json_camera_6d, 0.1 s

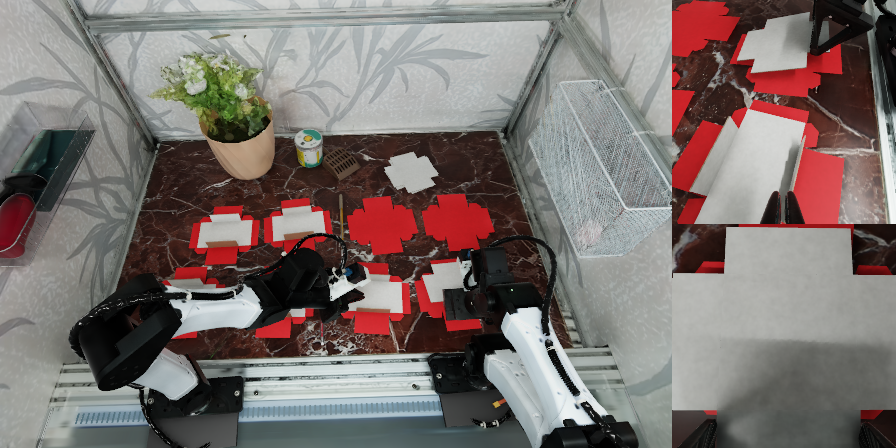R 296 184 887, -1 22 98, 100 -8 3, 79. L 49 160 850, 83 14 55, 22 82 -54, 2. Camera 903, -2 -54 -84
{"right": {"position": [0.296, 0.184, 0.887], "rotation": [-0.083, -0.972, 0.220, 0.997, -0.078, 0.029], "gripper": 0.079}, "left": {"position": [0.049, 0.160, 0.850], "rotation": [0.518, -0.563, -0.644, 0.221, 0.815, -0.535], "gripper": 0.002}}

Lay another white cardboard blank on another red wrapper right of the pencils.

{"right": {"position": [0.297, 0.186, 0.888], "rotation": [-0.072, -0.976, 0.206, 0.997, -0.071, 0.014], "gripper": 0.075}, "left": {"position": [0.049, 0.160, 0.850], "rotation": [0.517, -0.563, -0.645, 0.221, 0.816, -0.535], "gripper": 0.002}}
